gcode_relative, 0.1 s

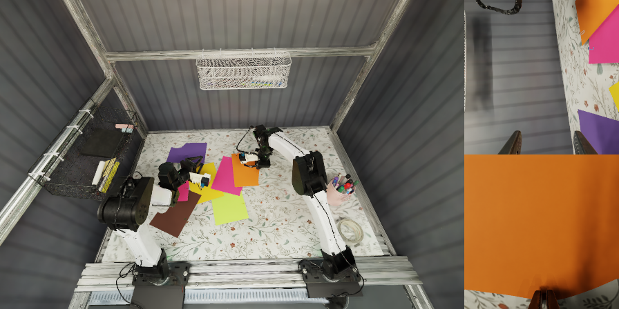R 465 -96 15, 0 17 -99, 100 0 0, 7. L 433 186 121, 78 -60 -17, -14 10 -98, 45. Camera -79 23 821, 62 2 -79, -1 -100 -3

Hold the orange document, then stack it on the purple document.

T1 G91 G1 X-4.6 Y-0.7 Z13.4 A0.1 B-0.1 C0.0 S1.7
